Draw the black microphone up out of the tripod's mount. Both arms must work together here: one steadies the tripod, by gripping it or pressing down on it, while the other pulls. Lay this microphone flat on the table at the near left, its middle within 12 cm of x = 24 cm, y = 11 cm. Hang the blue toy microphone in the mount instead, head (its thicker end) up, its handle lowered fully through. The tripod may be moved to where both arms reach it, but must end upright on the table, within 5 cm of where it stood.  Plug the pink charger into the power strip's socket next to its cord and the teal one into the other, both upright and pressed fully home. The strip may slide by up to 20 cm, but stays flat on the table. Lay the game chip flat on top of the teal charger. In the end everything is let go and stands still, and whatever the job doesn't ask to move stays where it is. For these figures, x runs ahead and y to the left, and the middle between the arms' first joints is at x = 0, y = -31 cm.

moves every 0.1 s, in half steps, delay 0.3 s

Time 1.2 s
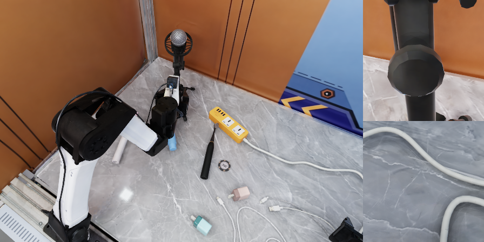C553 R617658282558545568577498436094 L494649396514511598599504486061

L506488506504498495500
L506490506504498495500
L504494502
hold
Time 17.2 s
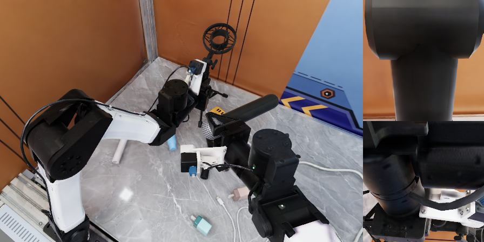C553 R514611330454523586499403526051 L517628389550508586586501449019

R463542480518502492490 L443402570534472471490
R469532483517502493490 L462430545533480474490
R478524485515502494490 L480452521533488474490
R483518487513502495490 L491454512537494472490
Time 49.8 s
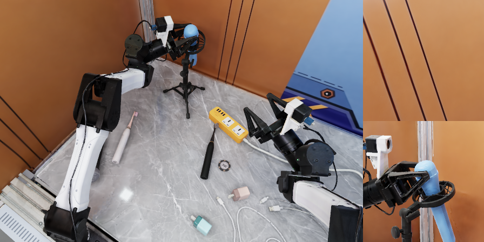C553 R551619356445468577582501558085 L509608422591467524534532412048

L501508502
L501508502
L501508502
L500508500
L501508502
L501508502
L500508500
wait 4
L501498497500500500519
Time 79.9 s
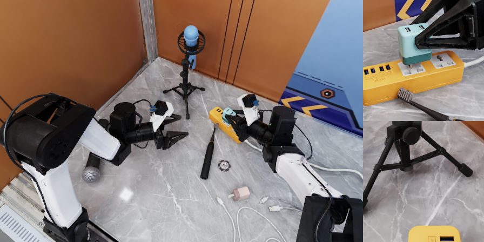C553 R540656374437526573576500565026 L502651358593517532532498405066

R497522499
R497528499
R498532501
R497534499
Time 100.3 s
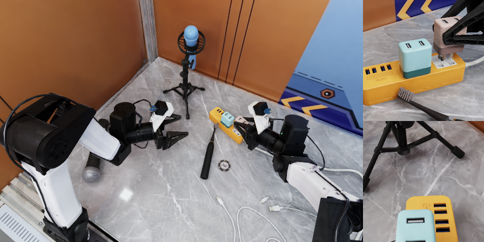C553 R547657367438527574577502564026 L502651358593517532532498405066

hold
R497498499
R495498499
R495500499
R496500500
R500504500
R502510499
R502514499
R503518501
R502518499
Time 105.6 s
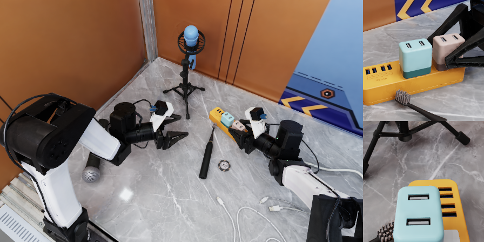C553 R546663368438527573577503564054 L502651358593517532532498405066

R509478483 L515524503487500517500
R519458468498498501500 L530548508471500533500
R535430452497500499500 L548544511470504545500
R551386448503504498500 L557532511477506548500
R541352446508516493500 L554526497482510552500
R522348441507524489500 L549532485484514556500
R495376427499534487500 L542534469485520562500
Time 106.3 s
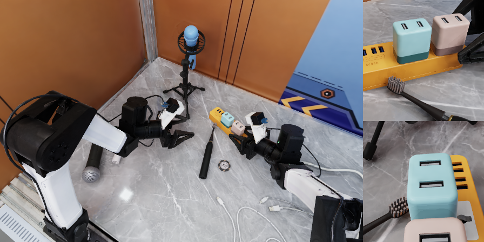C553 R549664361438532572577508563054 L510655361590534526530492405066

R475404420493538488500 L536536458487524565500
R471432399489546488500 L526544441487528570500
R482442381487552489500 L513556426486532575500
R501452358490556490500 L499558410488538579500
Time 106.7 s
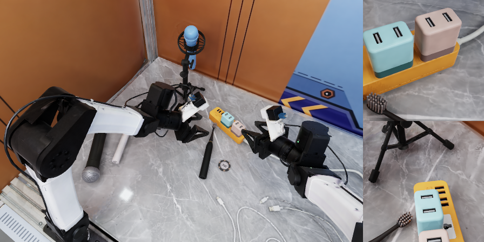C553 R551646353447533578583504555054 L520654360583552518524495403066

R516454348494556490500 L491548404489544578500
R524466357498550492500 L484534408493544569500
R528480373499544494500 L479526415497544559500
R524490405499534498500 L481520435500536544500
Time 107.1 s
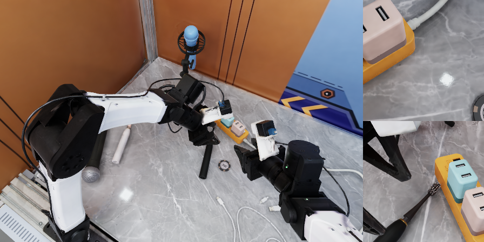C553 R544639332465543583592502538054 L528656351566575504507499400066

R517498425500524500500 L489516453502528531500
R514496457501516502500 L488514472500518521500
R513494474503512501500 L487512485499510514500
R512490489504508500500 L486510492497506511500
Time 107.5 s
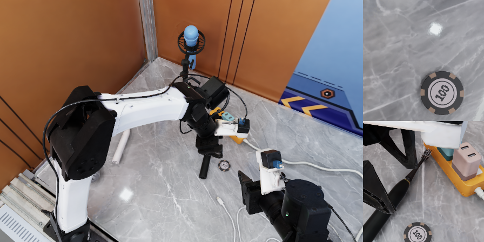C553 R544637312479545587597500523054 L530657341547588494487500401066

R509490488504506500500 L490508494498504508500
R507488489504506500500 L493508495497504506500
R507490489504506500500 L494508497497502506500
R507488492505504501500 L495506496
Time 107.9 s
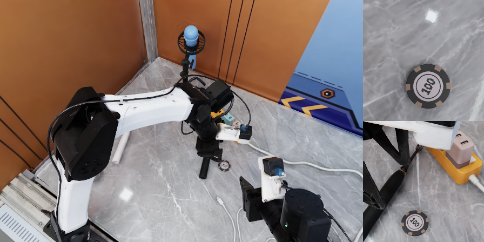C553 R544637309483546587598500520054 L529657339542590492482500402066

R504490495 L496504498
R502492499
R501494502
R501494502
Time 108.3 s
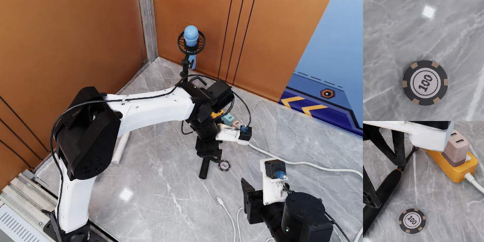C553 R545637308484545588598500518054 L528658338540591491481498402066

R501496502
hold
hold
hold
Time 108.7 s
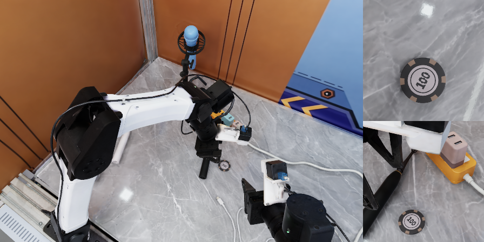C553 R545636308485544588599500517054 L528658338539592490481498402066

hold
hold
L520522502504500495500
L539544508507500492500
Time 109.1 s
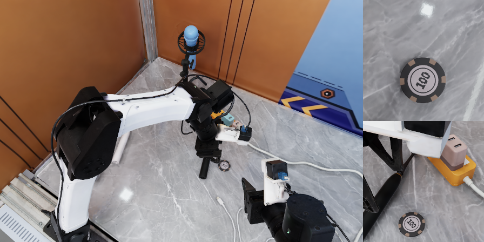C553 R545636308484544589599500517054 L528658338539592490481498402066

L548572502506500494500
L543592494
L528588488498498501500
L517574490497496502500
L507546496
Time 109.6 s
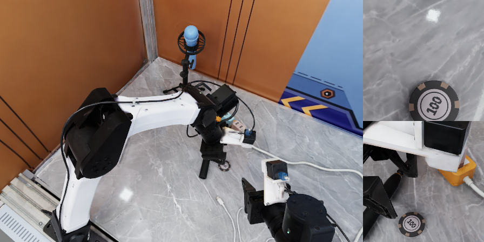C553 R545636308484544589599500517054 L534666338541591492479501402066

L501530497
L497522495
L495522496
L495524496
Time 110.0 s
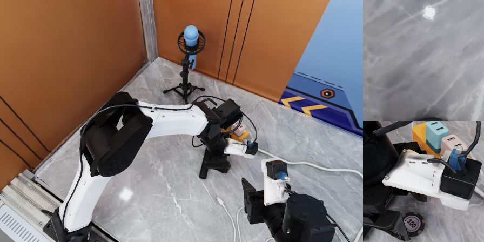C553 R545636308484544589599500517054 L536675337540591491479500402066

L494526494
L492528493496496505500
L491528492496496505500
L491524492496498505500
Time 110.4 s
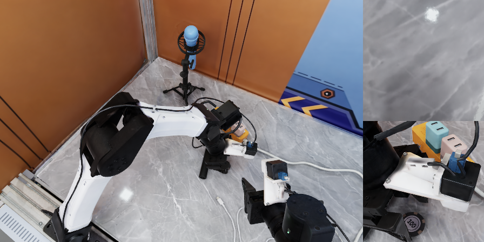C553 R545636308484544589599500517054 L537676338541591492479501402066

L491518492
L491518492
L491518492
L491518492497498502466
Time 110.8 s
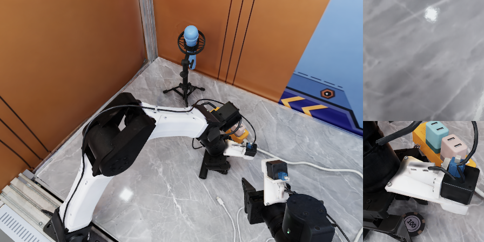C553 R545636308484544589599500517054 L537677338541591492479500402066

L491518492498498504466
L491520492498498504482
L488518491496498505493
L488518491496498505493
L488518491496498505493
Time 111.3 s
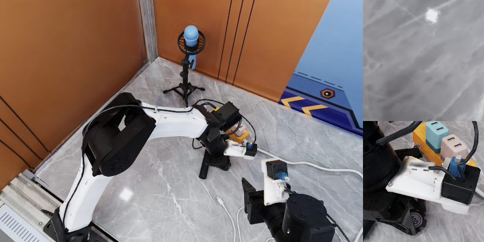C553 R545636308484544589599500517054 L537677338541591492479500402039

L488518491496498505490
L488518491497498506490
L488518491497498506490
L488518491497498506490
L488518491497498506490
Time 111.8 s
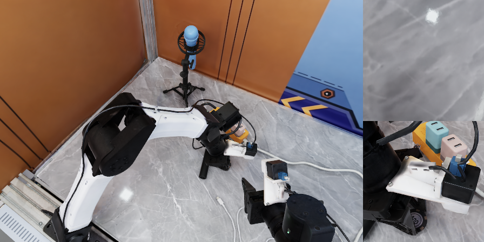C553 R545636308484544589599500517054 L537677338542591492480500402039

L488518491497498506490
L488518491497498506490
L488518491497500506490
L474496487494500510490
L459474482491500512490
L455442487494498513490
L449412492494496513490
L467394519499484510490
L491380552506472503490
L507372588514448501490
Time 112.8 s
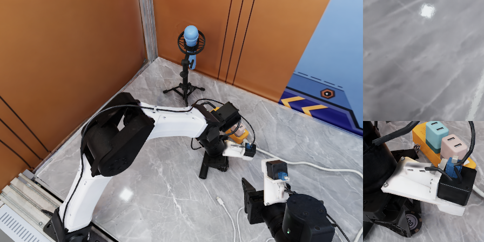C553 R545636308484544589599500517054 L534677336537592489480496402039

L505376605514432504490
L502376619511412503490
L494382626506396503490
L483404614502398499490
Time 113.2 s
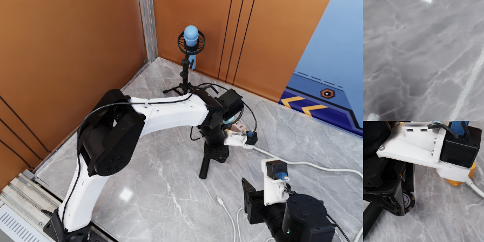C553 R545636308484544589599500517054 L533665342533594495494497400039

L474418596500404496490
L476432570499424494490
L485438555500440488490
L489454537501460490490
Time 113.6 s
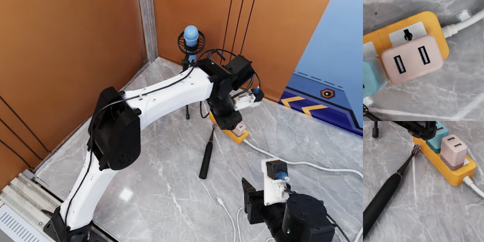C553 R545636308484544589599500517054 L537648360533593516538502407039

L487468521501476495490
L488474519502486496490
L492474518504490495490
L492472518504492495490
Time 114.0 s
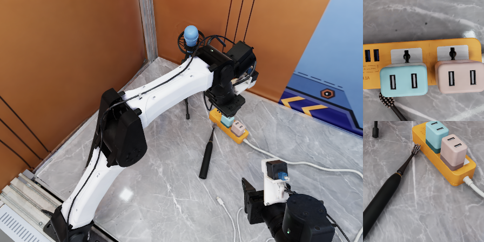C553 R545636308484544589599500517054 L536642366530593523562500421039

L495470519506494494490
L496474516506496494490
L495486512
L499490505
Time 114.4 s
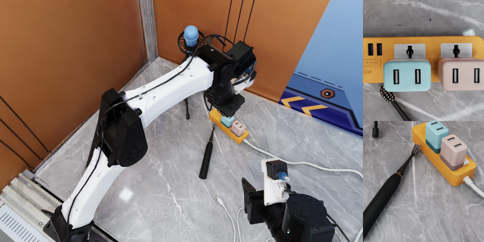C553 R545636308484544589599500517054 L535642366530593523564499423039

L501490502
L503490501
L502490499
L502490499
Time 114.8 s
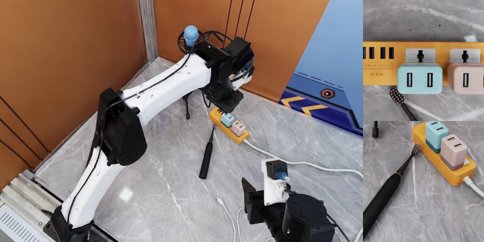C553 R545636308484544589599500517054 L534640368530592525565499424039

L502492499
L501492497
L501492497
L500492496
L501490497
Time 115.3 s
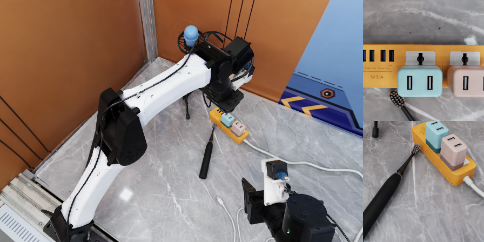C553 R545636308484544589599500517054 L535640369530592525565499424039

L501490497
L501492497
L501494497
L501496497
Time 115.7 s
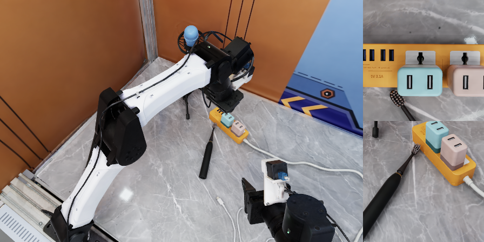C553 R545636308484544589599500517054 L535640369530592525565499424039

hold
hold
hold
hold
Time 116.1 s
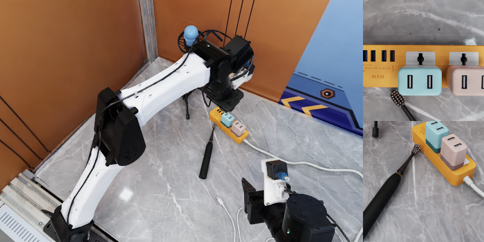C553 R545636308484544589599500517054 L535639369531591526565499424039

L511522512
L524542525502500499490
L533564534
L540592541
L535606537
L529604534
L518584524
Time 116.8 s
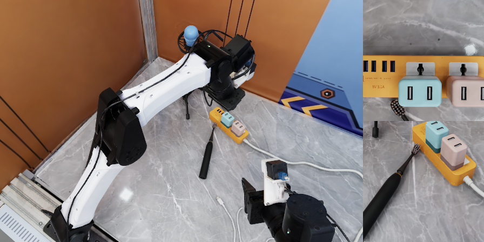C553 R545636308484544589599500517054 L537640370533590528565499424039

L510572517498500504490
L504562511496500505490
L502550511
L501548509
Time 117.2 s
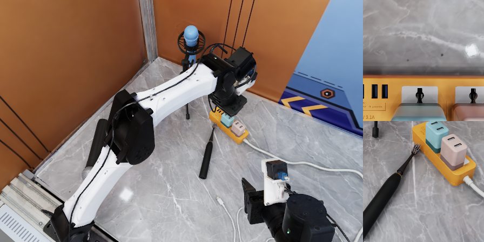C553 R545636308484544589599500517054 L540651373532591527565499424039

L500550507496500505490
L498550508495500507490
L497550506495500507490
L497542506497500506490
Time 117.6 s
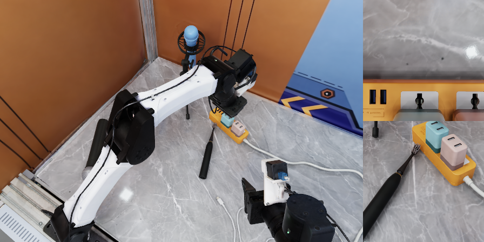C553 R545636308484544589599500517054 L541652374533590528565499424039

L497524506
L499504505
L499498503
hold
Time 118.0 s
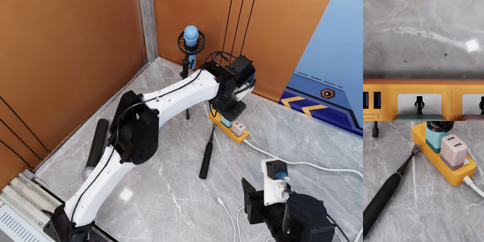C553 R545636308484544589599500517054 L541658374530592525565500424039

hold
hold
L500500500500500500514
L499500498500500500509
L499500498498500501506
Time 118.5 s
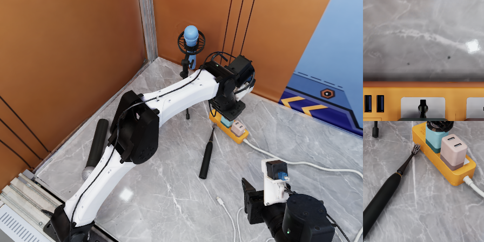C553 R545636308484544589599500517054 L541658375531592526565500424039

hold
hold
hold
hold
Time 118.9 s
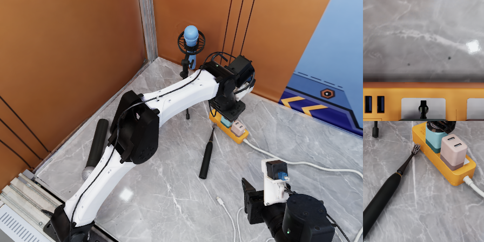C553 R545636308484544589599500517054 L541658375531592526565500424049

L498478497
L494458494501500497500
L504436502511500487500
L512420509519500477500
L512412509528500468500
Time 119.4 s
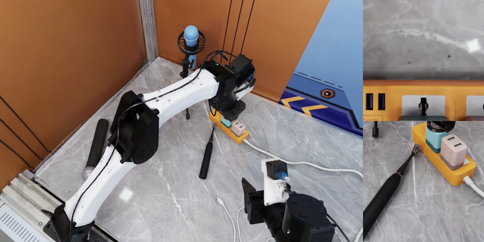C553 R545636308484544589599500517054 L541656375531592526565500424049

L514398513538500457500
L513404511536500458500
L515412514533498460500
L511422512534498462500
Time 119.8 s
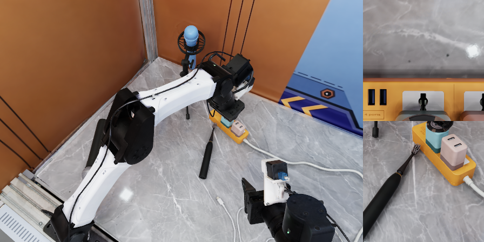C553 R545636308484544589599500517054 L540655374534590529565500424049

L500434500532498463500
L493434495530498464500
L497422499532498463500
L496410498537498456500
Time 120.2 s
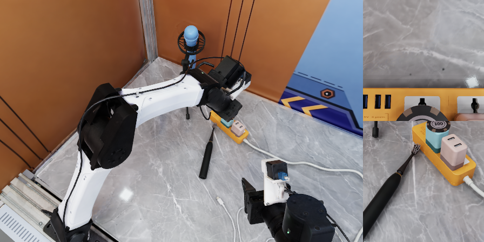C553 R545636308484544589599500517054 L538651372545581538565500424049

L488406491541498451500
L466412473543498450500
L455408462545498446500
L442418452543498450500
